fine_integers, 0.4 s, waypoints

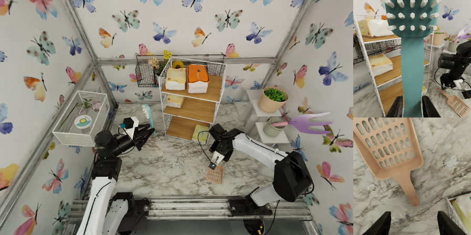R 253 -175 98, 14 -2 -99, 59 81 7, 60. L 252 178 367, 61 -79 0, -79 -61 0, 24. Camera -120 62 896, 63 0 -77, -1 -100 -1
25254,-17547,9792,9350,28479,376,5968,25210,17805,36684,16747,-8219,16677,2436

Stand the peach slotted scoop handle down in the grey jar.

24334,-18039,9764,9238,28941,-303,6032,25237,17817,36703,16740,-8224,16686,1805
